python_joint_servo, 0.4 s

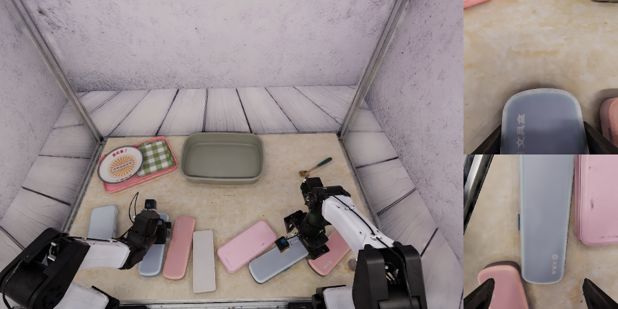R joints 5 78 49 -66 -11 -113, 188 -258 89, -9 18 -98, 89 46 0, 90. L joints -25 86 16 21 -17 -19, 293 221 14, 70 -1 -72, -3 -100 -1, 74. Camera -120 -50 890, 65 0 -76, -2 -100 -1
right.servo_j([0.089, 1.362, 0.852, -1.159, -0.198, -1.975])
right.gripper.move(0.090)
left.servo_j([-0.433, 1.507, 0.285, 0.360, -0.291, -0.324])
left.gripper.move(0.074)

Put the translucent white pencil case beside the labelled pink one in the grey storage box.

left.servo_j([-0.428, 1.519, 0.252, 0.402, -0.285, -0.330])
left.gripper.move(0.033)
